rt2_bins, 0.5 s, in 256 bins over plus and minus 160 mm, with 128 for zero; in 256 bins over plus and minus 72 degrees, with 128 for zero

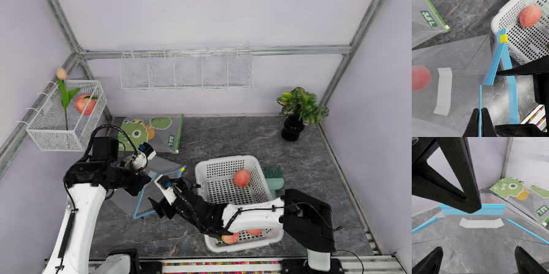R 219 207 180, 60 75 -26, 78 -62 1, 85. L 236 245 231, 40 -40 -82, -63 -77 7, 1. Camera -125 53 875, 64 -1 -77, -2 -100 -1

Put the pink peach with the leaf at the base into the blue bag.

0 83 64 172 106 145 126 14 128 128 128 128 128 128 255
